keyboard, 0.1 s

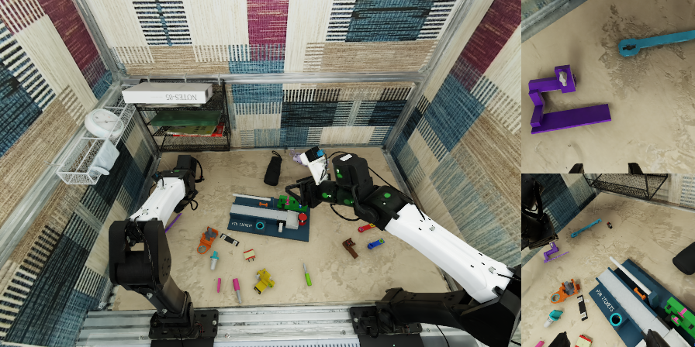R 93 558 407, -71 48 51, 69 33 65, 52. L -306 738 466, -41 87 26, 55 1 84, 28. Camera 863, -1 78 63, 100 1 0

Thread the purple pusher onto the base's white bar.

L> a2 f3 s2 q1 x1
